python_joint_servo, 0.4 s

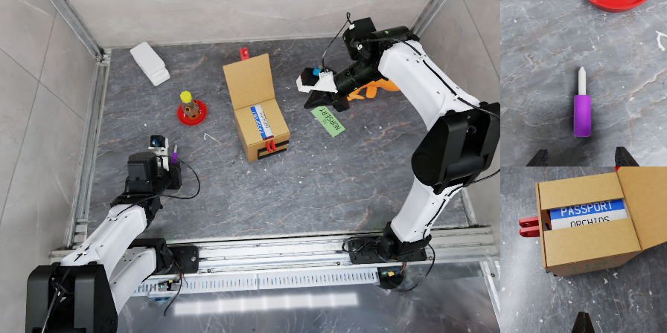R joints 12 113 99 -70 -42 -83, 367 -112 176, -7 67 -74, 99 11 0, 0. L joints -2 64 13 1 1 2, 266 290 37, 65 -5 -76, -8 -100 0, 48. Camera -21 53 804, 34 0 -94, -5 -100 -2
right.servo_j([0.211, 1.979, 1.728, -1.230, -0.738, -1.443])
right.gripper.move(0.000)
left.servo_j([-0.030, 1.109, 0.230, 0.012, 0.018, 0.041])
left.gripper.move(0.048)

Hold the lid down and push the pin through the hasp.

left.servo_j([-0.026, 1.094, 0.224, 0.079, 0.020, 0.040])
